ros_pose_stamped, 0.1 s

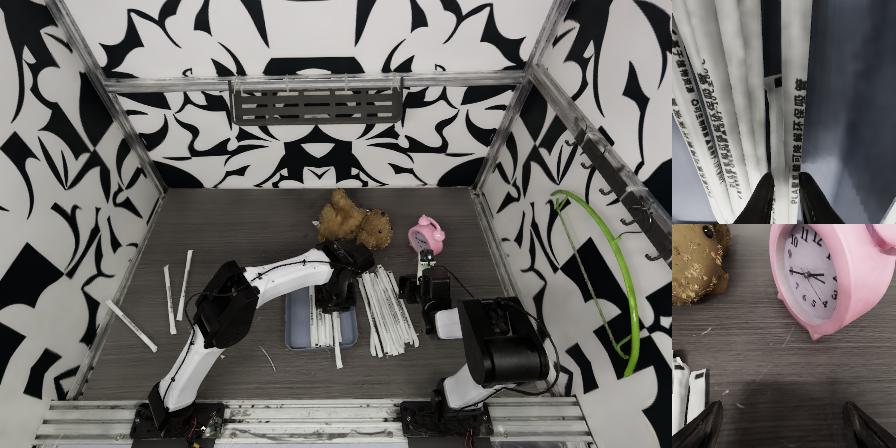R 352 -297 31, 81 -3 -59, -1 -100 3, 84. L 257 -55 29, -2 0 -100, 7 -100 0, 15. Camera -144 -61 894, 63 0 -78, 0 -100 -1
right_pose: {position: {x: 0.3518, y: -0.2969, z: 0.0312}, orientation: {x: 0.891, y: 0.003, z: 0.454, w: 0.018}}
right_gripper: {position: 0.0840}
left_pose: {position: {x: 0.2572, y: -0.0550, z: 0.0287}, orientation: {x: -0.999, y: -0.036, z: 0.008, w: 0.001}}
left_gripper: {position: 0.0152}

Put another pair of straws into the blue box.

right_pose: {position: {x: 0.3519, y: -0.2969, z: 0.0314}, orientation: {x: 0.890, y: 0.003, z: 0.455, w: 0.018}}
left_pose: {position: {x: 0.2580, y: -0.0522, z: 0.0317}, orientation: {x: -0.999, y: -0.036, z: 0.004, w: 0.005}}
left_gripper: {position: 0.0140}
